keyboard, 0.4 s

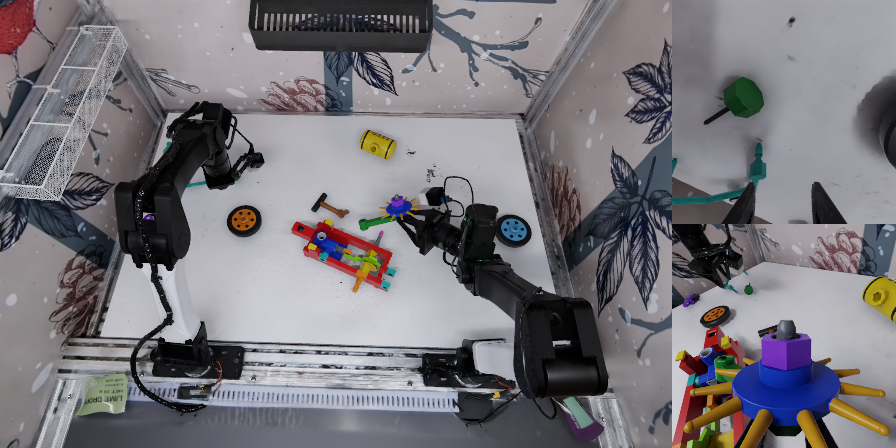R 153 782 413, -73 31 61, 68 23 70, 25. L -314 833 556, -19 96 19, 31 24 -92, 36. Camera 908, -1 89 45, 100 1 0

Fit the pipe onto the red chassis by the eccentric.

R> x25 L> a11 f6 w4 i1 j2
